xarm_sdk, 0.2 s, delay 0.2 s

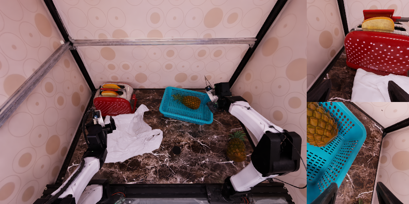R 447 -331 176, 58 -30 -76, 24 -83 51, 60. L 338 351 172, 93 27 -26, 26 -96 -6, 89. Camera -53 64 796, 64 0 -77, -1 -100 0
right.set_servo_cartesian([446.7, -330.5, 175.8, 146.0, -24.2, 31.5])
right.set_gripper_position(572)
left.set_servo_cartesian([338.2, 351.5, 172.0, -167.1, -74.7, 2.6])
left.set_gripper_position(850)

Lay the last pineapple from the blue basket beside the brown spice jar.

right.set_servo_cartesian([510.4, -212.9, 157.4, 134.0, -18.8, 64.6])
right.set_gripper_position(579)
left.set_servo_cartesian([338.3, 351.5, 172.2, -167.2, -74.7, 2.7])
